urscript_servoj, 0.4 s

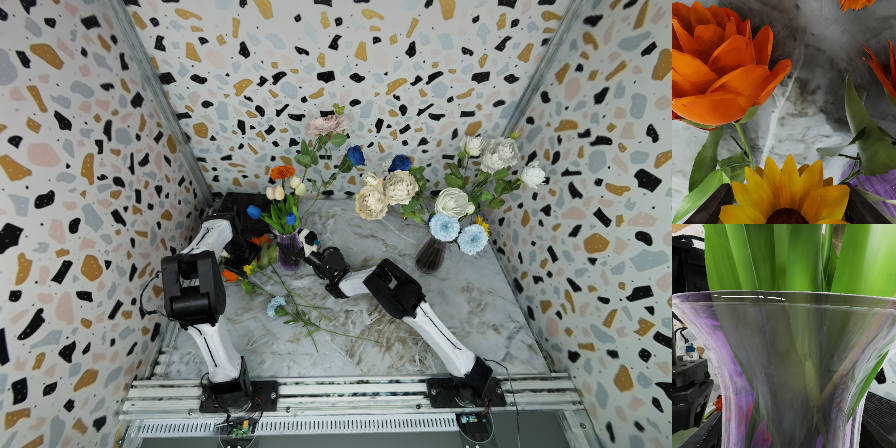R joints 48 153 96 77 -7 2, 431 202 149, 53 78 33, 82 -57 1, 75. L joints 6 110 83 -62 7 -57, 361 329 76, 5 -13 -99, 89 -44 10, 63. Camera -130 61 881, 64 -2 -76, -2 -100 1
servoj([0.8390, 2.6663, 1.6718, 1.3381, -0.1267, 0.0383]) # right
rq_move(49) # right
servoj([0.1086, 1.9134, 1.4523, -1.0860, 0.1201, -0.9969]) # left
rq_move(83) # left

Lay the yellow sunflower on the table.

rq_move(66) # right
servoj([0.0997, 1.9486, 1.4118, -1.0350, 0.1312, -1.0486]) # left
rq_move(97) # left
